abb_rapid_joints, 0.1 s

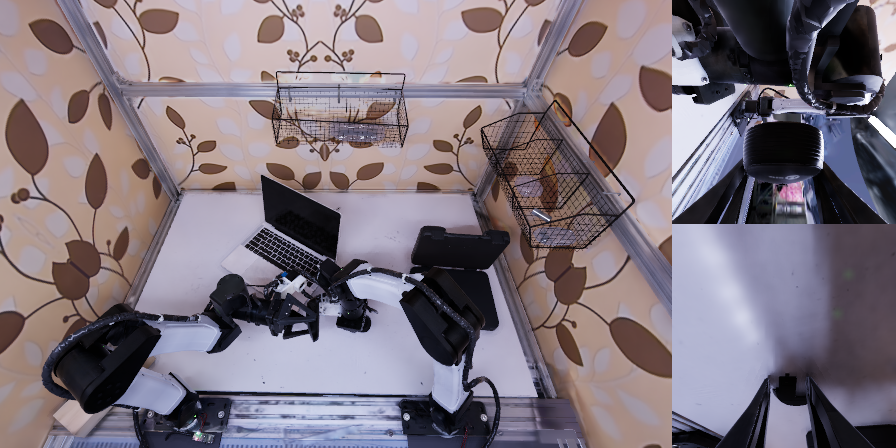R joints 44 108 67 -53 3 -33, 226 -95 16, -1 -8 -100, 98 -21 1, 33. L joints -35 85 22 61 67 -90, 155 7 191, -21 -98 -1, 2 -2 100, 57. Camera -130 -58 888, 63 2 -77, 1 -100 -1
T_ROB_R: MoveAbsJ [44.2,107.7,66.6,-52.6,3.4,-33.2], vmax, fine, tool0;
T_ROB_R: g_MoveTo 33.1;
T_ROB_L: MoveAbsJ [-35.0,84.6,21.5,61.1,66.5,-90.0], vmax, fine, tool0;
T_ROB_L: g_MoveTo 56.9;

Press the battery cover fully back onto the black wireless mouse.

T_ROB_R: MoveAbsJ [44.1,107.7,65.6,-51.4,3.5,-33.5], vmax, fine, tool0;
T_ROB_R: g_MoveTo 33.6;
T_ROB_L: g_MoveTo 16.3;
